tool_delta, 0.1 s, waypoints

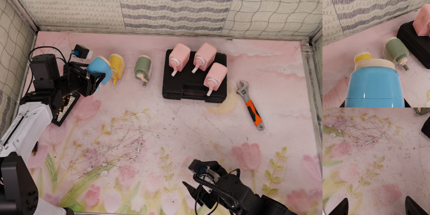R 95 764 82, -60 64 48, 62 -1 78, 69. L -214 751 408, 52 55 65, 81 -7 -58, 56. Camera 911, 0 94 35, 100 0 0

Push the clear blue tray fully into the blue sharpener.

R500500500499501499501 L518439499522506495459
